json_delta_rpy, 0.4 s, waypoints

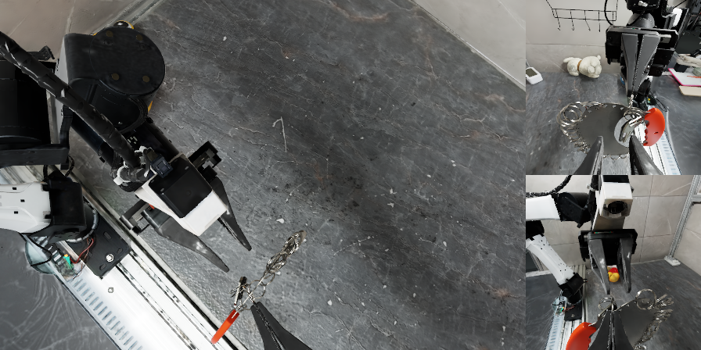R 128 -21 358, 21 97 -14, 98 -21 -1, 1. L 149 48 341, -2 -96 -28, -100 1 4, 27. Camera 145 -2 750, 19 18 -97, 70 -71 0

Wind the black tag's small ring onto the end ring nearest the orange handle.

{"right": {"position": {"x": -3.3, "y": 3.2, "z": -3.2}, "rotation": {"roll": -0.7, "pitch": -0.4, "yaw": 3.0}, "grip": 0.00}, "left": {"position": {"x": -15.1, "y": -1.6, "z": 3.9}, "rotation": {"roll": -4.1, "pitch": -1.3, "yaw": -8.9}, "grip": 0.29}}
